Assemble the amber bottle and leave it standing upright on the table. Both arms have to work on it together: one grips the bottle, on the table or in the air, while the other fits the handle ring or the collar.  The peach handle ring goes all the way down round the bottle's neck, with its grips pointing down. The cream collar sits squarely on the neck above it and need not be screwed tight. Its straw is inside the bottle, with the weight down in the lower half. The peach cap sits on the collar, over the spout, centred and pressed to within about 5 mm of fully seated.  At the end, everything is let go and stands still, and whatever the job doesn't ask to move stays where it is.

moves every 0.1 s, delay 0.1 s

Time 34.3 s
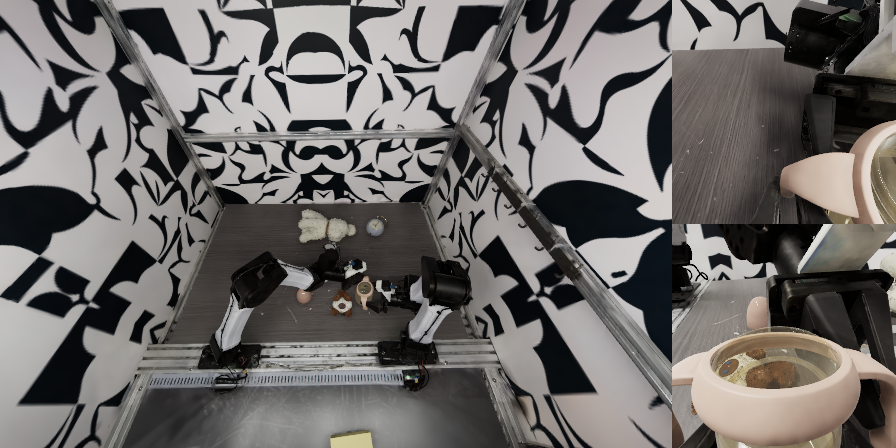C551 R525709336403510521521501598067 L531707349594533500500500400009

L499512499499498506492
L500512499499498507492
L499512500499498509492
L498512500500498511492
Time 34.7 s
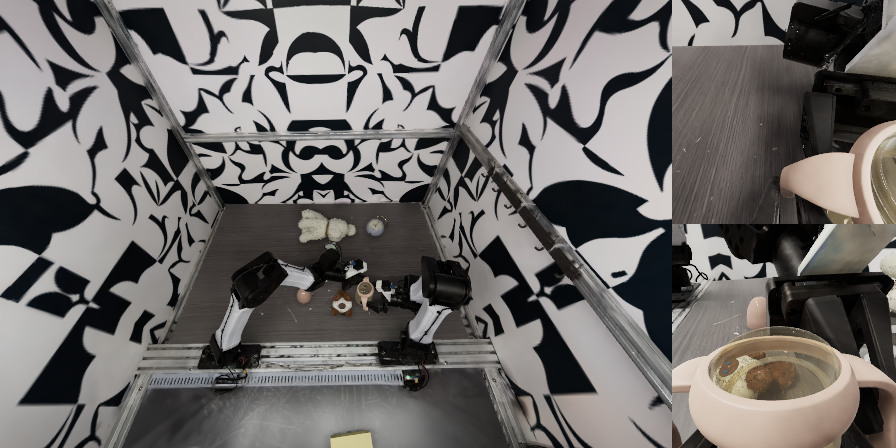C551 R525709336403510521521502598067 L531708349593536499500499400009

L495511502502498513492
L493510502503498515492
L489510501504498517492
L486511501504497518492
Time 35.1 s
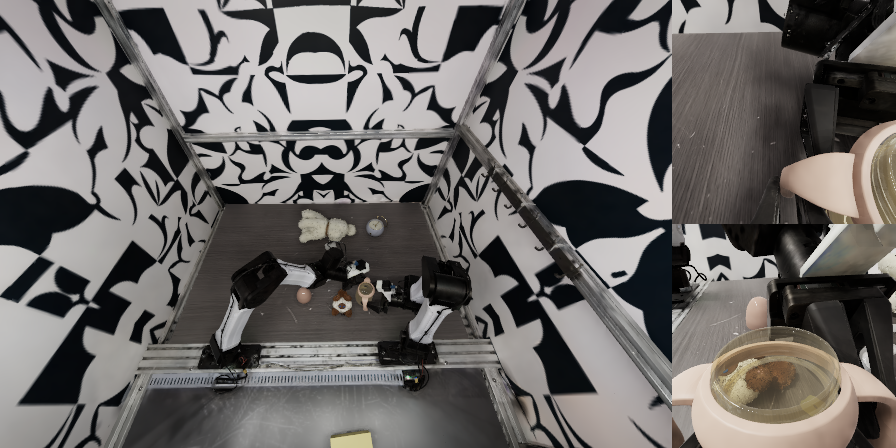C551 R525709336403510522522502597067 L531709349590544498498500400009

L487510501504497515492
L488510501503497513492
L491505502503498510492
L495503501503498507492
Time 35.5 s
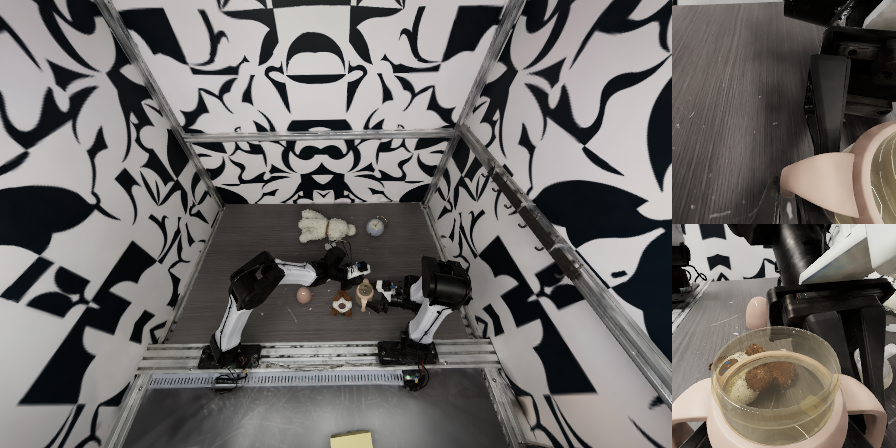C551 R525709336403510522522502597067 L529712349585552500499501400009

L496505501503498505492
L496505501503498504492
L496504500502498504492
L496504500502498504492
L496504500502498504492
L496504500503498504492
L496504500502498504492
L496504500502498504492
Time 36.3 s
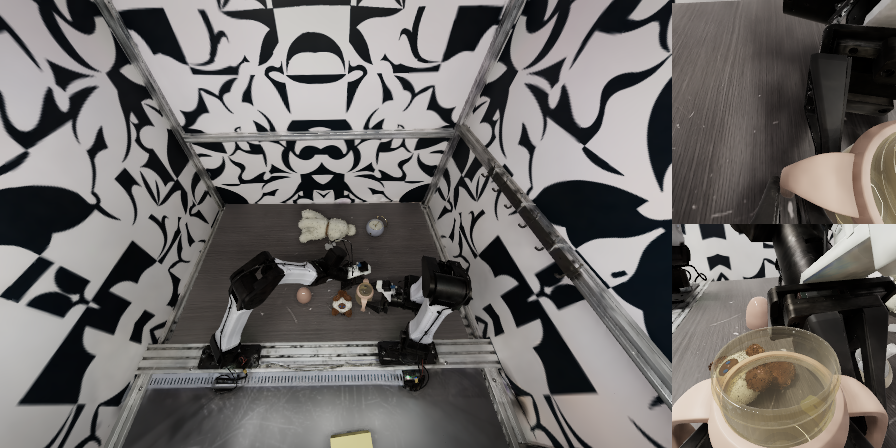C551 R525709336403510522522502597067 L529712350585553500499502400009

L496504500502498504492
L497504500501498503492
L497504499
L497505499
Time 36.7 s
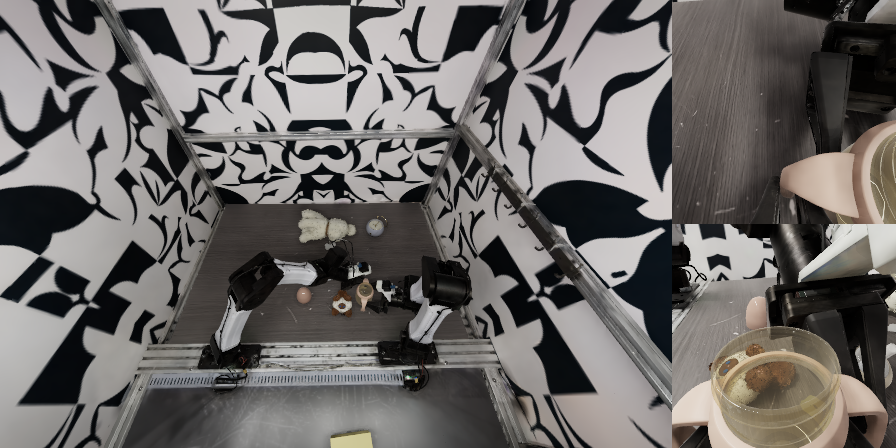C551 R525709336403510522522502597067 L529712350584554502499504400009

L497505499
L502497501500500498492
L506490502501502495492
L505490502501502495514
L505490502501502495513
L505491503501501495510
L505490502500501495500
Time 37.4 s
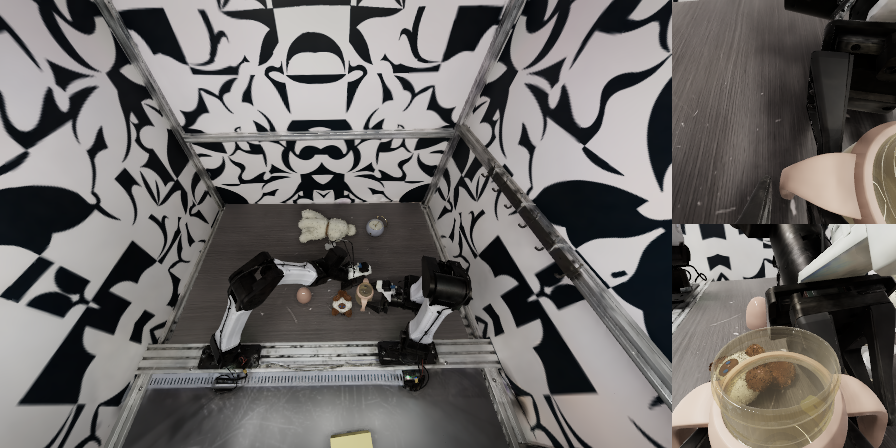C551 R525709336403510522522502597067 L529712350584555502500505400021

L505490502500501495500
L505491501500501495500
L504493501500501496500
L502495500499501497500
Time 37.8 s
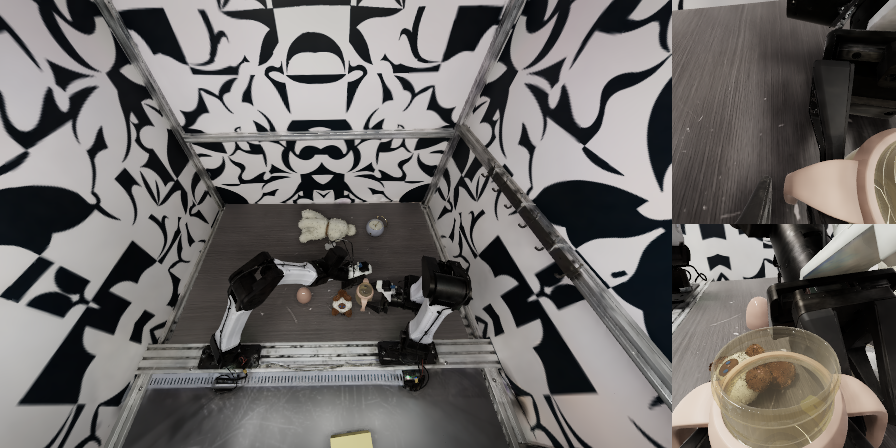C551 R525709336403510522522502597067 L530710350585552503499507400021

L495493500
L488491500
L476484502498500501540
L464476505499498502540
